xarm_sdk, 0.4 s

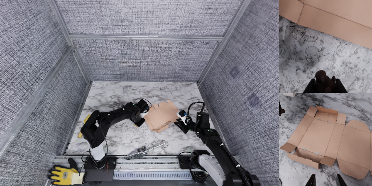R 235 -210 122, 56 60 -58, 73 -68 0, 29. L 253 58 65, 11 -16 -98, -70 -71 3, 30. Camera -129 60 881, 64 -1 -77, 0 -100 1
right.set_servo_cartesian([234.7, -209.7, 121.9, -180.0, -54.7, 46.8])
right.set_gripper_position(268)
left.set_servo_cartesian([253.4, 58.2, 64.6, 178.0, -10.7, -44.3])
left.set_gripper_position(270)

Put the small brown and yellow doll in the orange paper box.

right.set_servo_cartesian([234.5, -209.6, 121.7, -179.8, -54.7, 46.7])
right.set_gripper_position(259)
left.set_servo_cartesian([279.9, 7.1, 70.6, 179.7, -9.2, -49.5])
left.set_gripper_position(240)
